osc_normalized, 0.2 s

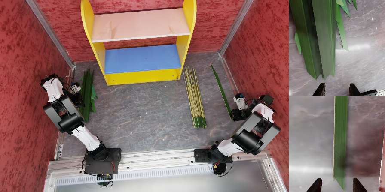R 228 -464 48, 33 6 -94, 13 -99 -2, 37. L 257 449 104, -2 -29 -96, 10 -95 28, 30. Camera -150 47 968, 48 3 -88, 1 -100 -2

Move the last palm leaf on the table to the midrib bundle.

[-0.004, -0.018, -0.116, -0.010, -0.004, -0.029, 0.14, -0.017, -0.135, 0.001, 0.040, 0.022, 0.095, 0.32]
